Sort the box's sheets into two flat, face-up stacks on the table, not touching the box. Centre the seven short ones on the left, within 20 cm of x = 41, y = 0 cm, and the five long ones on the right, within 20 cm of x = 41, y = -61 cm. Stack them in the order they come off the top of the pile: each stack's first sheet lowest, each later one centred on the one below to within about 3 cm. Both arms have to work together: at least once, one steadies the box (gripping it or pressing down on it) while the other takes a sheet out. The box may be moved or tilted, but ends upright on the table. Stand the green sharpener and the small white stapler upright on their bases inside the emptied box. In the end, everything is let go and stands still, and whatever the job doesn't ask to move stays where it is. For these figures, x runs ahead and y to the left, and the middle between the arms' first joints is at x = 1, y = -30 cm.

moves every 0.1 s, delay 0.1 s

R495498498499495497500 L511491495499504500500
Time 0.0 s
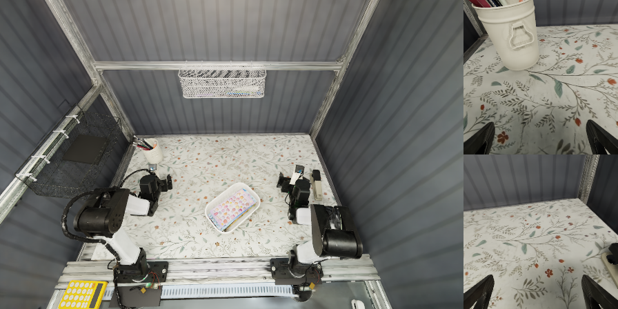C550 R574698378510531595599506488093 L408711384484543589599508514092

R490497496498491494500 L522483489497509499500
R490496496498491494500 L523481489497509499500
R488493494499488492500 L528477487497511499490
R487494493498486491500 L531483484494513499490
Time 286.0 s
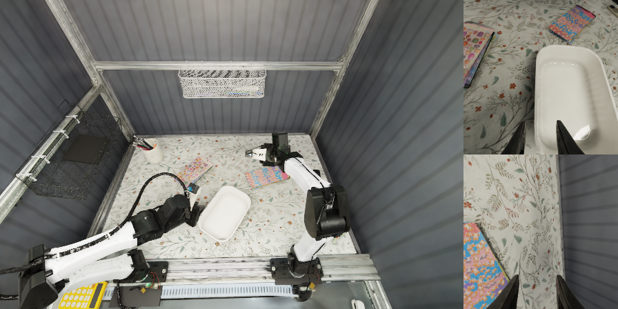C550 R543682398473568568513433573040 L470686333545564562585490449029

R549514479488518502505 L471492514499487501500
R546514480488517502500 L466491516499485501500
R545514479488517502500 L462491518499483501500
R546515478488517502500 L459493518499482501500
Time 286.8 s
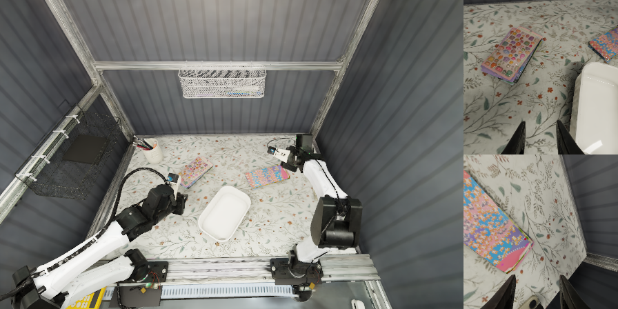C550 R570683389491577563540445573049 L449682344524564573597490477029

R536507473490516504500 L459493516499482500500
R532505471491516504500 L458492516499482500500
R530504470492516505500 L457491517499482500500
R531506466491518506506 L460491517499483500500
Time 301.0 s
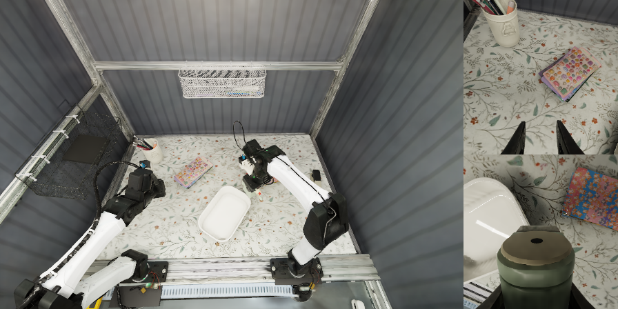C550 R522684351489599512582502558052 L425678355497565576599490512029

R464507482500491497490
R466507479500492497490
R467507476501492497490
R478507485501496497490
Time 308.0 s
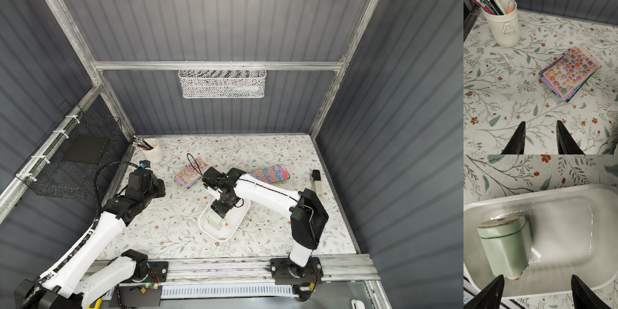C550 R497694334490599509568500573071 L425678355497565576599490512029

R529482522503520502494
R531482523504520502494
R528484519504518501500
R532484522504520500500
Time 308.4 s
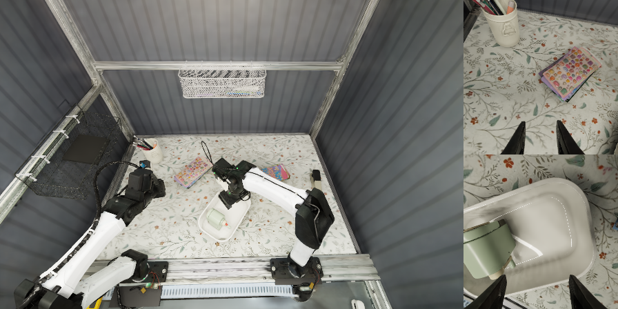C550 R506692342491599511581501559066 L425678355497565576599490512029

R533484523504521500500
R528485519504518500500
R530483522505520501500
R531481524505521501500
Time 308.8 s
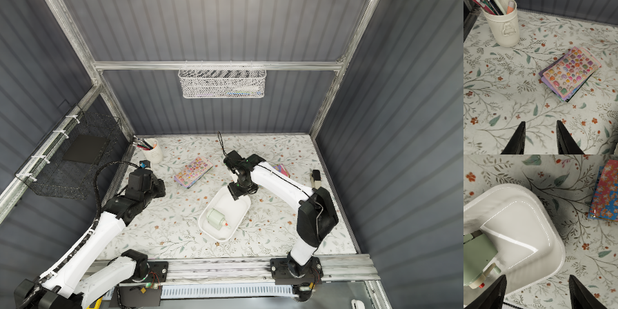C550 R514691349494599512590500543066 L425678355497565576599490512029

R527480522505519501500
R532480521506521501494
R535480519506522500494
R529482514506519500500
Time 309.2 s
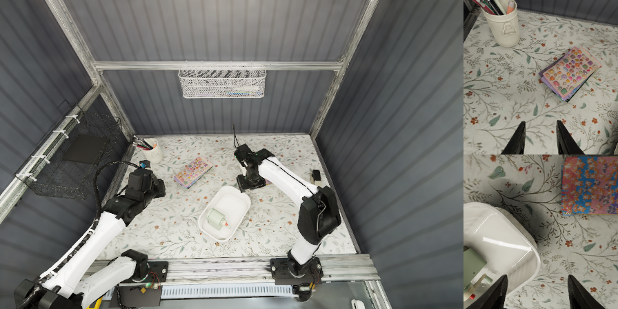C550 R525690356497599514597500522061 L425678355497565576599490512029

R535483510506520499500
R539484507506522499500
R533486503506518499500
R538488502505520499495
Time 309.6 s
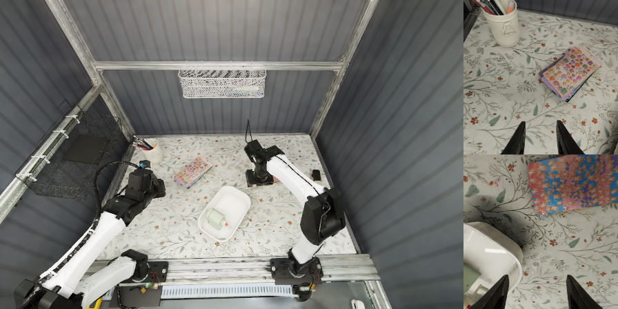C550 R534689358499599516600500505061 L425678355497565576599490512029

R540490502505521498495
R534490502505519499500
R539490504505521498500
R540490504506522498500
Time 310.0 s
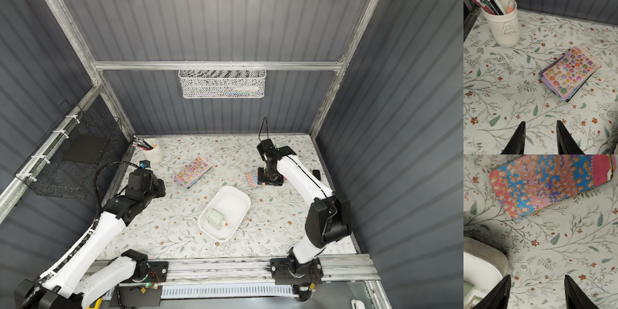C550 R545689359503599516599499487056 L425678355497565576599490512029

R533490503505518498500
R537490503506520498495
R539489504506521498500
R534490503506518498500
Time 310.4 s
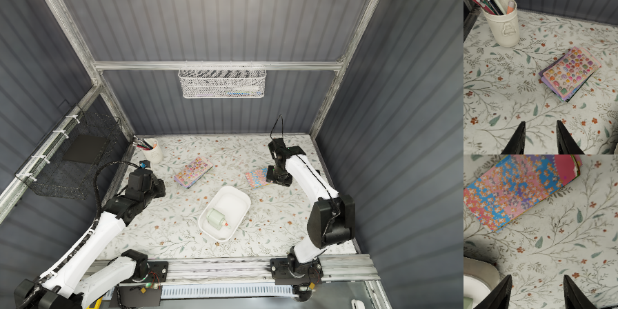C550 R557689360507598516594499466052 L425678355497565576599490512029

R539490502506521497500
R540490500505522497500
R530490499505518497500
R531490489505520497500
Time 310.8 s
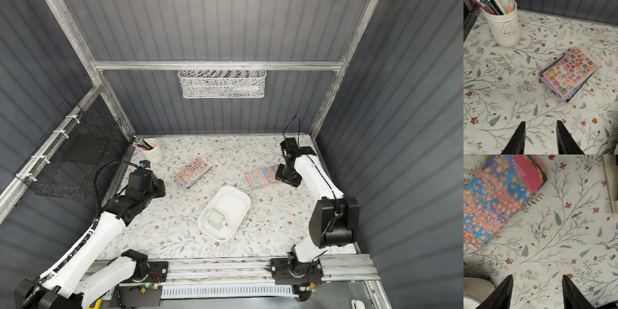C550 R567690360510598515587499450052 L425678355497565576599490512029

R530491479505522496500
R525490480504518497500
R527489476504520496500
R525491471504521496500
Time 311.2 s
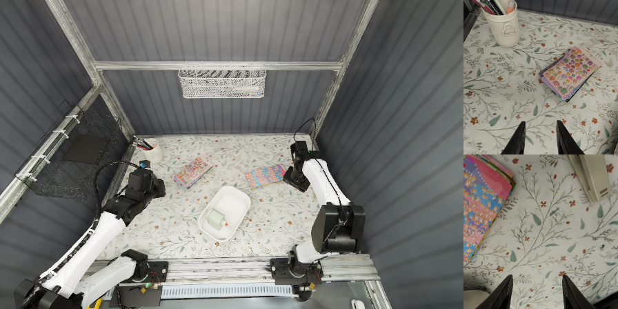C550 R574689355513598515577499437052 L425678355497565576599490512029

R523493469502520496500
R525491467503521496500
R526492466502523496500
R522494469502520496500
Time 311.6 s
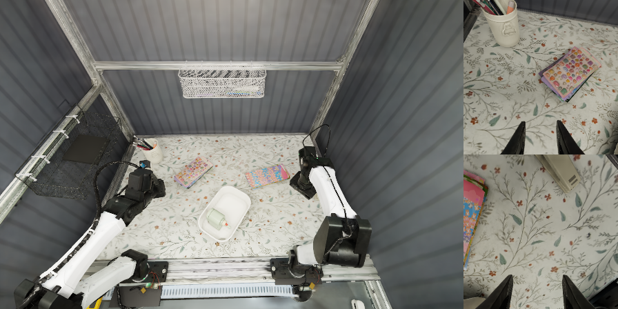C550 R580690346516598513564500423052 L425678355497565576599490512029

R523494467501520496500
R524494464501521496500
R523495467501520496500
R524495465501521496500
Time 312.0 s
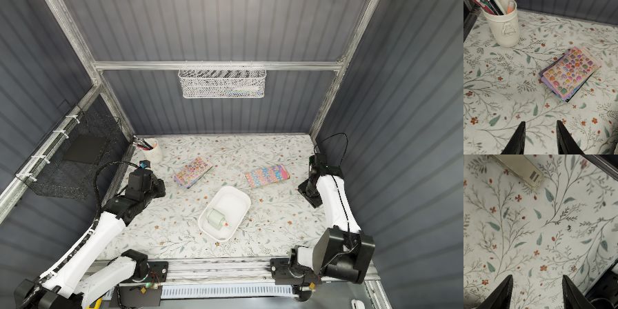C550 R587690336518598510547500412052 L425678355497565576599490512029

R524495463500521496500
R521496468500518496500
R521495465500519496500
R522496463499520496500
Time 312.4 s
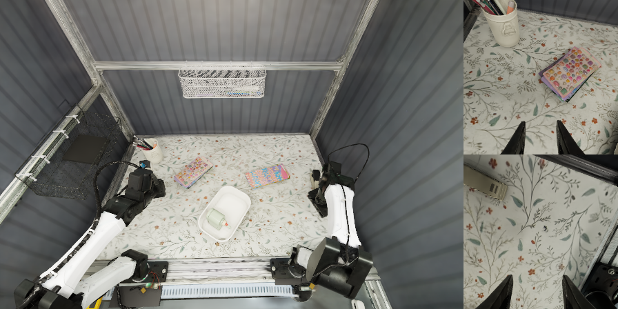C550 R594690326520598506527500404052 L425678355497565576599490512029

R520496466499518496500
R517496462499520496500
R515497459499521496500
R511496466499518497500
